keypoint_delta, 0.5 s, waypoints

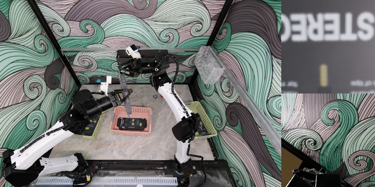R -95 346 443, -96 -12 -25, -25 80 54, 58. L -58 414 361, 87 -7 49, 25 -80 -55, 70. Camera 883, 0 76 65, 100 1 0

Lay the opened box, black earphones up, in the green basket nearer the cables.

R502500502507478486494520514 L499500498498505505498498500
